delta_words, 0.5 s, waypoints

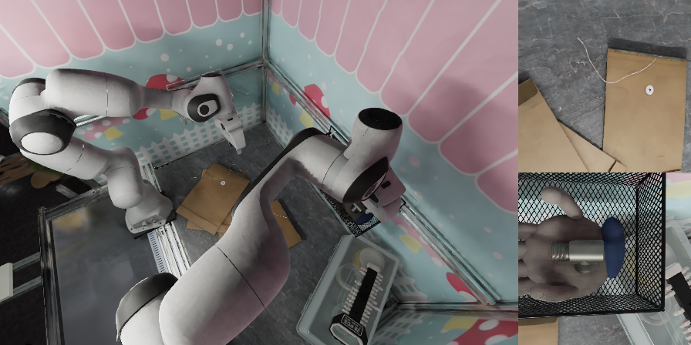R 266 565 254, 20 98 -10, 45 -18 -87, 70. L -95 742 555, 21 91 -37, 45 -42 -79, 66. Camera 1087, 0 86 51, 100 0 0

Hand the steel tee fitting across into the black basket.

R right 1 down 1 away 2 tipaway 0 open 1 L right 0 open 1
